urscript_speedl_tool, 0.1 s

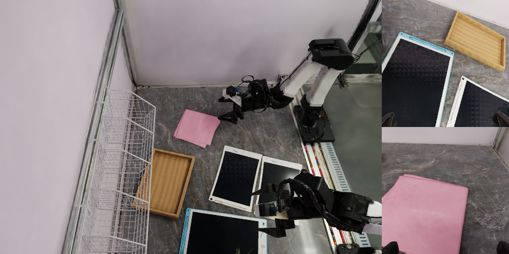R 128 938 815, -91 40 11, 8 -8 99, 90. L 193 821 326, -77 62 16, -6 -33 94, 90. Camera 1023, 0 79 61, 100 0 0

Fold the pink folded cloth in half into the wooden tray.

speedl(in_tool([0.010, -0.027, 0.013, 0.33, -0.20, -0.49]), a=5) # right
rq_move(0) # right
speedl(in_tool([0.000, 0.000, 0.000, 0.00, 0.00, 0.00]), a=5) # left
rq_move(0) # left
